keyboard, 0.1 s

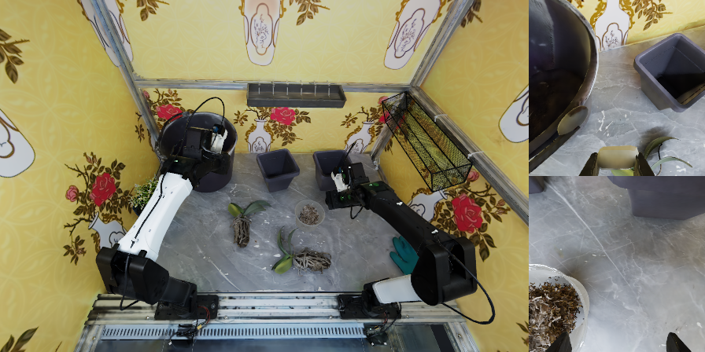R 292 709 484, -9 87 48, 98 0 18, 65. L -130 545 538, 26 62 74, 95 -1 -32, 25. Camera 857, 1 76 65, 100 -2 0

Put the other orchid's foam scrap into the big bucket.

R> a8 k2 q1 l1 x1 L> a10 r3 w11 e1 x1
